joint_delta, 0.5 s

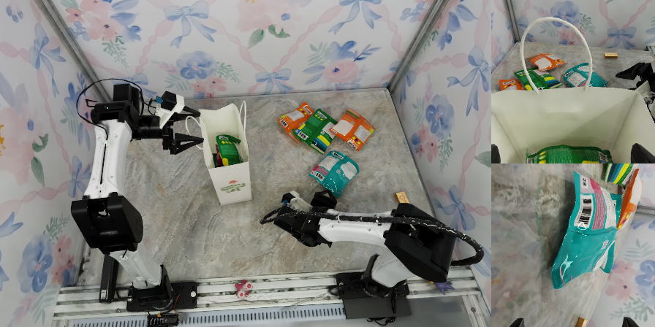R joints 57 89 39 -38 59 -4, 243 -198 77, 73 -46 -52, 46 -24 86, 62. L joints 3 105 106 -76 75 75, 372 165 326, 12 -96 -26, -99 -12 1, 83. Camera -103 46 970, 49 0 -87, -5 -100 -2

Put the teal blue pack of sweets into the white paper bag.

R497511471564553489499 L500500500500500500498
